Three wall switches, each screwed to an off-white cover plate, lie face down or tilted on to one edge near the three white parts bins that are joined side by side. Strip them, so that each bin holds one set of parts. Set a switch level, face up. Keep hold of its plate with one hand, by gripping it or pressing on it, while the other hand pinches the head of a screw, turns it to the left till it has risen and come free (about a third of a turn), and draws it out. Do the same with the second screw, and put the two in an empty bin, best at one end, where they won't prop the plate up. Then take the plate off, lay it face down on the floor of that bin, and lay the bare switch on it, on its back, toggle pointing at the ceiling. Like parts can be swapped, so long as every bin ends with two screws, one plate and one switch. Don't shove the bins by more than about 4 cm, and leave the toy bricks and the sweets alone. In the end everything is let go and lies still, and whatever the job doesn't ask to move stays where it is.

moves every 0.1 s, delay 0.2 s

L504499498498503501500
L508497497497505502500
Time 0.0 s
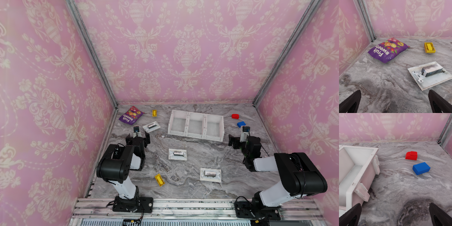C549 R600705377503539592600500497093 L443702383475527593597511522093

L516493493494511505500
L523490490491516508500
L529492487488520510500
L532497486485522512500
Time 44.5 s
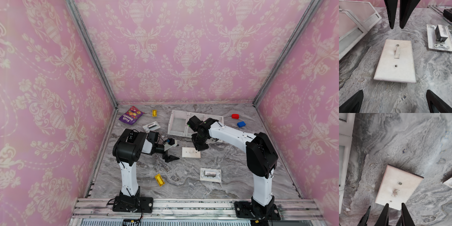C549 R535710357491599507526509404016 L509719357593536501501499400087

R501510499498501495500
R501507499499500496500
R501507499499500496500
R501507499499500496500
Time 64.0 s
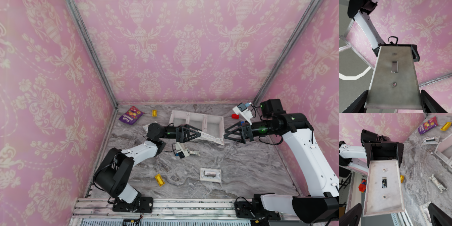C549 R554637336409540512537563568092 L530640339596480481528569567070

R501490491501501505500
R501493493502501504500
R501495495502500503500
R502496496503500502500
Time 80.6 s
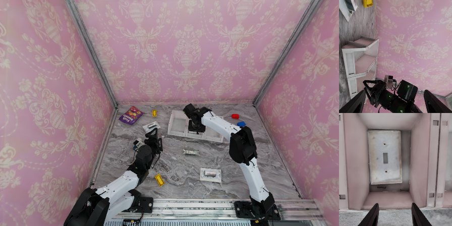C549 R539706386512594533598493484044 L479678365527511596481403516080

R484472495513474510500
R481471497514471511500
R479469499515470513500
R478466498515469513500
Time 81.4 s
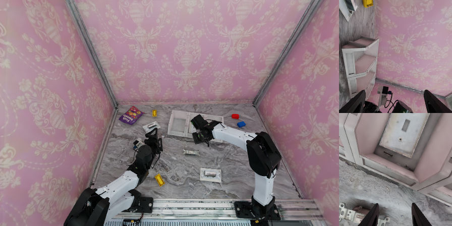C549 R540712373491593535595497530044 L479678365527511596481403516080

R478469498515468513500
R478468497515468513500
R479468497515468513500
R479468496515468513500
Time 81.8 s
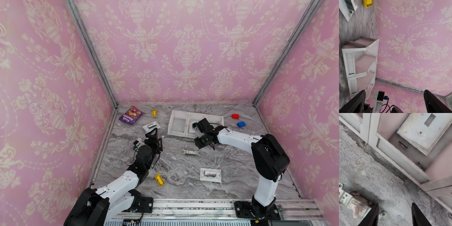C549 R540715368479592533584500554044 L479678365527511596481403516080

R479468495515468513500
R479469494515467513500
R480470493515467513500
R480470493515467513500
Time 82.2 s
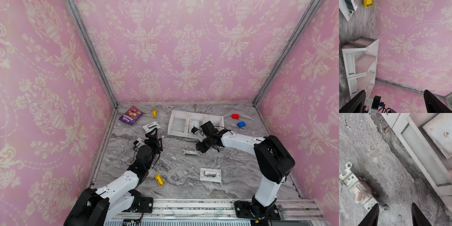C549 R540718363467590527567502574044 L479678365527511596481403516080

R481471493515468513500
R481470494514470513500
R481468497513475513500
R482468498513478512500
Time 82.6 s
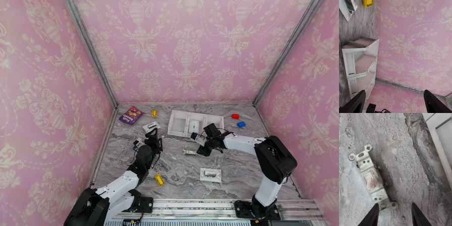C549 R539720358457588519545503589044 L479678365527511596481403516080

R483470498512480512500
R484473496511480511500
R485473498511482511500
R485474497510483510500
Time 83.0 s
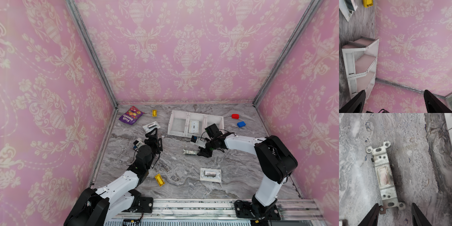C549 R538720356451586514529502596044 L479678365527511596481403516080

R487476497509484509500
R487476498508488509500
R488477499506491508500
R489477500505494508500
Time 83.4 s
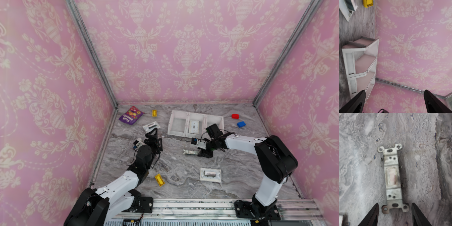C549 R537720355448585511519499598044 L479678365527511596481403516080

R489477501505495508500
R489477501505496508500
R489478501505496507500
R490479502505497507500
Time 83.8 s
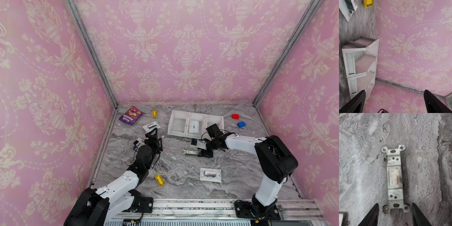C549 R537719355446584510515498599044 L479678365527511596481403516080

R492481503505498506500
R494485503504498504500
R496492502502499502500
R498498501
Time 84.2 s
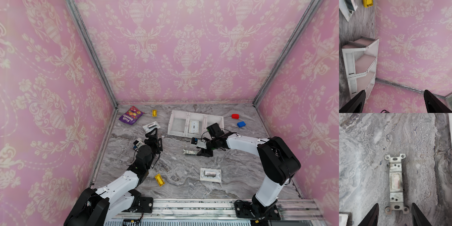C549 R535715355442581511513497599044 L479678365527511596481403516080

R499499502
R500500502
R500500502
R500500502
R500499502
R500499502
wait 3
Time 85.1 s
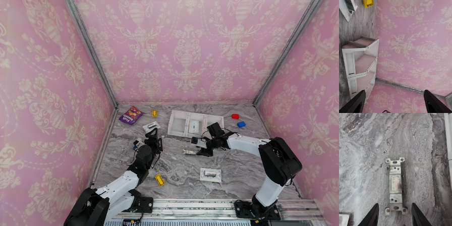C549 R535714355441580511513496599044 L479678365527511596481403516080

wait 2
R498505501
R495508501498500499500
R490514503496500498500
R487521503494500498500
R489521500494500497500
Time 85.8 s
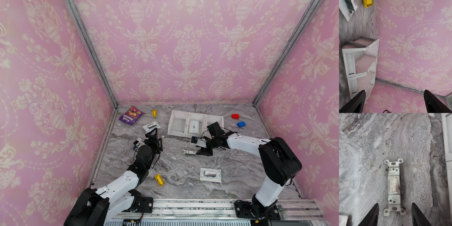C549 R534714357441580512513495599044 L479678365527511596481403516080

R491521497494500497500
R492517498495500498500
R493516499496500498500
R495517498496500497500
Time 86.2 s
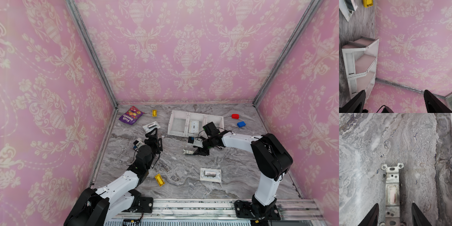C549 R530718357442581508511499599044 L479678365527511596481403516080

R495515497496499498500
R497512498497500498500
R499511497497500498500
R500509496497500498500
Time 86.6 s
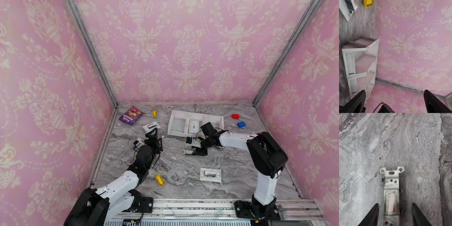C549 R528720358442581506511500599044 L479678365527511596481403516080

R500509496497500498500
R500509496497500498500
R500510495497500498500
R501509495497500498460
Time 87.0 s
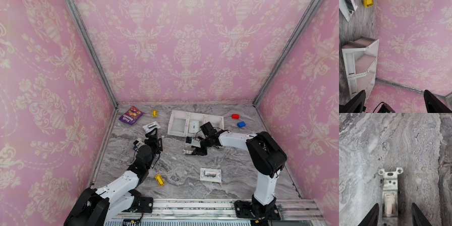C549 R528720358442581506511500599044 L479678365527511596481403516080

R501506496498501499460
R502503498499501499478
R502503498499501499479
R502503498499500499479
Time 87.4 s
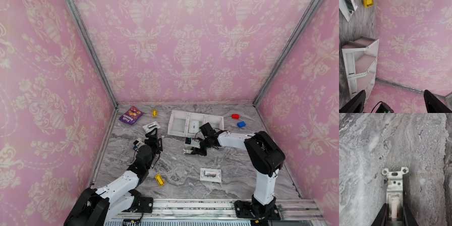C549 R528722357443582504510502599022 L479678365527511596481403516080

R502503498
R502500498
R502498498
R502495498
R502493498
R501493498
R501493499
R501493500
R501493500
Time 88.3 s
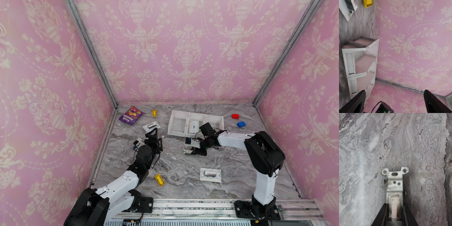C549 R528722357443582504511503599022 L479678365527511596481403516080

R500493500
R500493500
R500493500
R500494500
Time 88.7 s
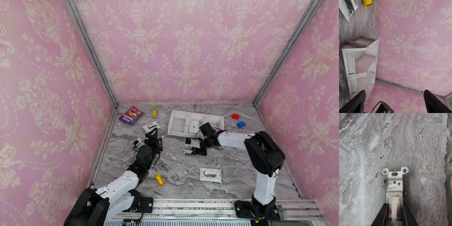C549 R528722357444583503511504599022 L479678365527511596481403516080

R500494501
R499494502
R498495503
R497495503503500502490
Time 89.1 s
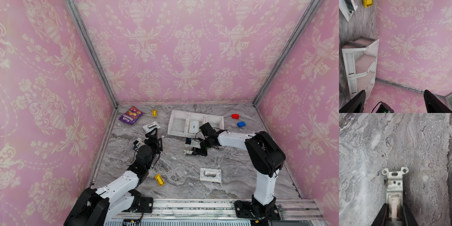C549 R529722356445583502511505599022 L479678365527511596481403516080

R497495504503500502490
R497495503502500502490
R497498503
R498500502
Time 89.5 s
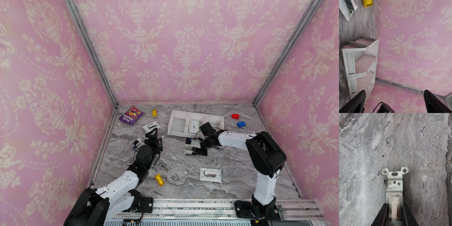C549 R529721356445583503511504599022 L479678365527511596481403516080

R498500502
hold
hold
hold
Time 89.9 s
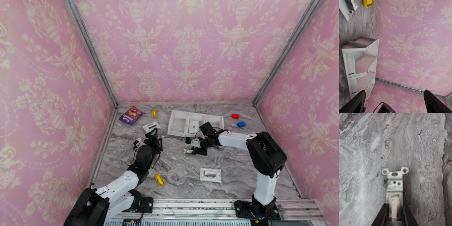C549 R528720357444583504511502599022 L479678365527511596481403516080

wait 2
R500495499
R500489499
R501479503500505500490
R501469507500510501490
R502464513501518501490
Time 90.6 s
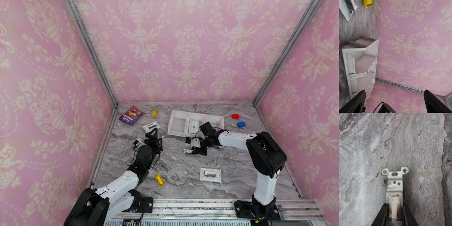C549 R528720357444583504512503599022 L479678365527511596481403516080

R503466517501523500490
R505472519500527499490
R506476521499529499490
R506476524500530499490
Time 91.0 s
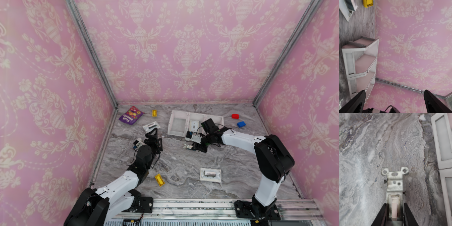C549 R528709360444581515529503596022 L479678365527511596481403516080

R506475526501531500490
R506475526502531500490
R507476526503531500490
R507477527503532500490
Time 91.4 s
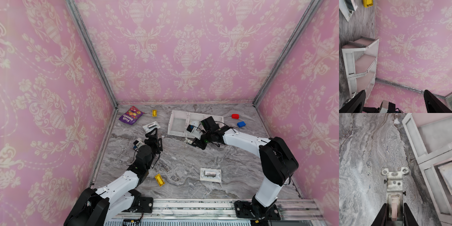C549 R529704365450582527554505584022 L479678365527511596481403516080

R508478528504532500490
R509480528504532500490
R510483527503532500490
R511488526503532499490
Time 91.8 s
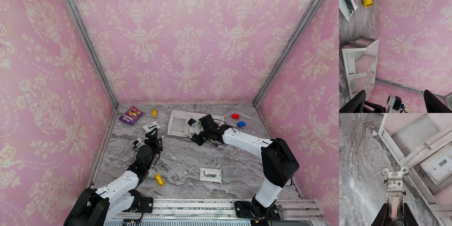C549 R530699371459582540575505566022 L479678365527511596481403516080

R511493526502533499490
R512501525501533498490
R513507525500533497490
R514509524500533497490
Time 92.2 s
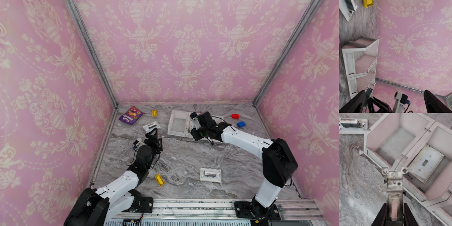C549 R530694377468580551588506547022 L479678365527511596481403516080

R514508524501533497490
R514508524502533497490
R515509523502533496490
R516512523502532496490
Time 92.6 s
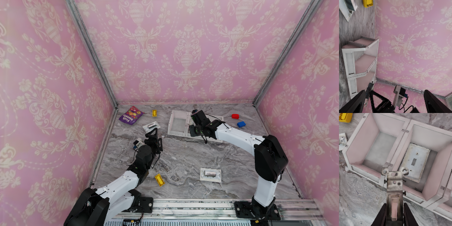C549 R531696384484581557598508517022 L479678365527511596481403516080

R517514523501530496490
R518518524501523495490
R518520525502517495490
R518517520502512494490
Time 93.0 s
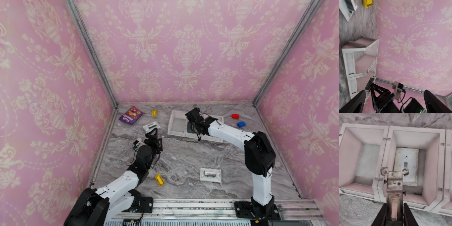C549 R532699390498581558599509492022 L479678365527511596481403516080

R518515520502508494490
R517511521503507495490
R515510521503505495490
R513510520504504495490
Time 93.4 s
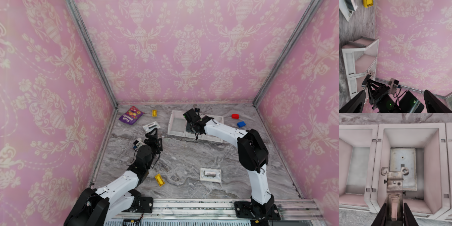C549 R533704393502582557599508486022 L479678365527511596481403516080

R511509519504503495490
R509507516504503495490
R509506517504503495490
R509506517503503495490
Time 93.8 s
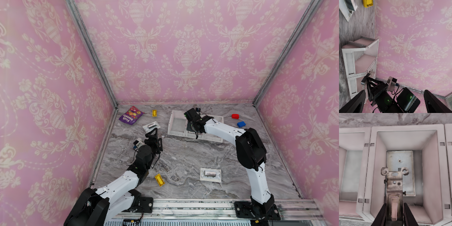C549 R535706396503582557598508484022 L479678365527511596481403516080

R511507518503502495490
R511507516503502495490
R511506513503502495490
R508505511503502495490
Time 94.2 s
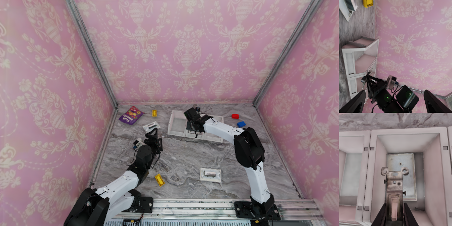C549 R535707398503582558598508483022 L479678365527511596481403516080

R508505510503502495490
R508505510503502495490
R508505509503502495490
R508504508502502495490
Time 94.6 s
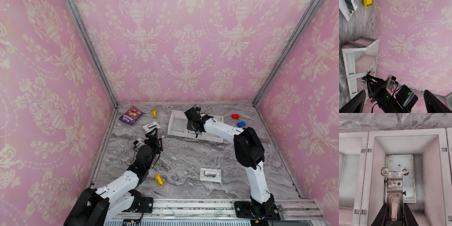C549 R535707398503582558598508483022 L479678365527511596481403516080

R507500506502502496490
R505497505
R503497502
hold
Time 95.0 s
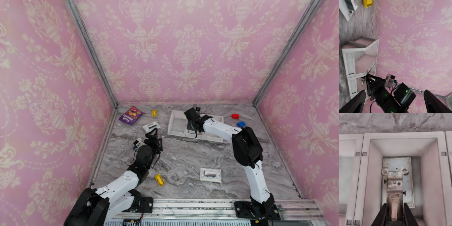C549 R537709400507580559598504482022 L479678365527511596481403516080

hold
hold
hold
R500504500
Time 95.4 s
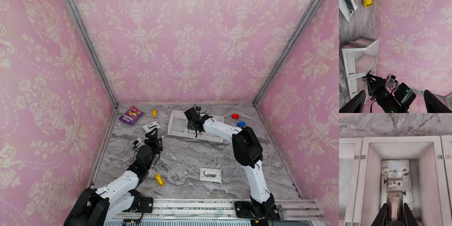C549 R537708401508580560598504482022 L479678365527511596481403516080

R500507501
R501516503497500499490
R502524506496500498490
R503529507495501498490
R504529505495501498490
R502522503496500498490
R500516502
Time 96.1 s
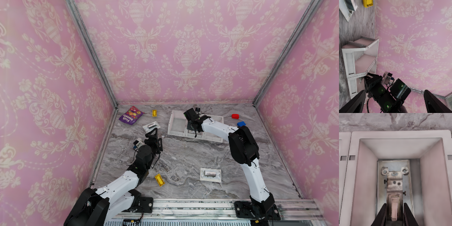C549 R538715403511581557598501480022 L479678365527511596481403516080

R499511501
R499508500
R499506500
R499505500
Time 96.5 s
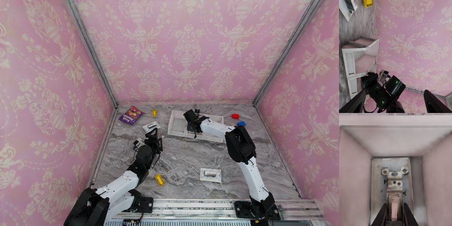C549 R539720404512582556598499480022 L479678365527511596481403516080

R499505500
R499505499
R499505499498500500514
R499504499498500500509
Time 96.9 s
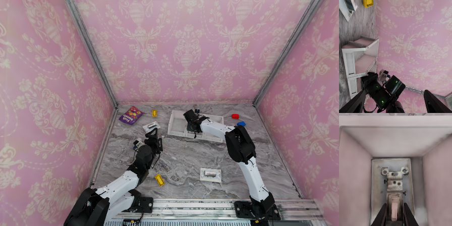C549 R539720404512582556598499480022 L479678365527511596481403516080

R500504499498500500507
R501505496
R502505496
R501505495
